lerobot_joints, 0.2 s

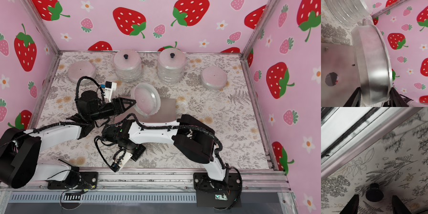R joints 74 116 84 -57 1 -70, 114 57 30, 1 1 -100, 60 80 2, 47. L joints -24 77 28 32 37 -53, 291 66 165, 45 -86 -24, -28 -39 88, 42. Camera -144 -49 891, 50 -1 -87, 0 -100 2
{"right_j1.pos": 73.5, "right_j2.pos": 116.5, "right_j3.pos": 84.0, "right_j4.pos": -56.8, "right_j5.pos": 0.9, "right_j6.pos": -70.2, "right_grip.pos": 51, "left_j1.pos": -24.4, "left_j2.pos": 77.4, "left_j3.pos": 27.6, "left_j4.pos": 31.7, "left_j5.pos": 36.5, "left_j6.pos": -53.1, "left_grip.pos": 46}

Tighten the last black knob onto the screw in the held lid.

{"right_j1.pos": 73.6, "right_j2.pos": 118.4, "right_j3.pos": 84.4, "right_j4.pos": -56.6, "right_j5.pos": 0.8, "right_j6.pos": -70.1, "right_grip.pos": 52, "left_j1.pos": -24.4, "left_j2.pos": 77.4, "left_j3.pos": 27.6, "left_j4.pos": 31.7, "left_j5.pos": 36.5, "left_j6.pos": -53.1, "left_grip.pos": 33}
